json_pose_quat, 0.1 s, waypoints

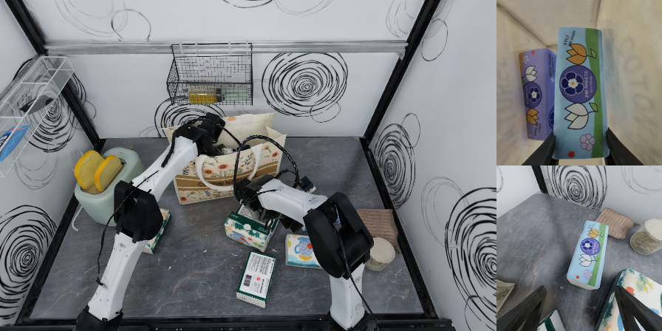R 334 -225 125, 38 -73 -57, -89 -47 0, 84. L 486 3 120, 21 -40 -89, -98 -14 -16, 48. Camera -127 -51 879, 64 -1 -77, -1 -100 1
{"right": {"position": [0.334, -0.225, 0.125], "rotation": [0.241, 0.759, -0.457, 0.396], "gripper": 0.084}, "left": {"position": [0.486, 0.003, 0.120], "rotation": [0.082, 0.723, -0.650, 0.217], "gripper": 0.048}}

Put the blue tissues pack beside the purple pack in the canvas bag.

{"right": {"position": [0.334, -0.225, 0.126], "rotation": [0.240, 0.761, -0.458, 0.392]}, "left": {"rotation": [0.083, 0.725, -0.649, 0.217], "gripper": 0.066}}
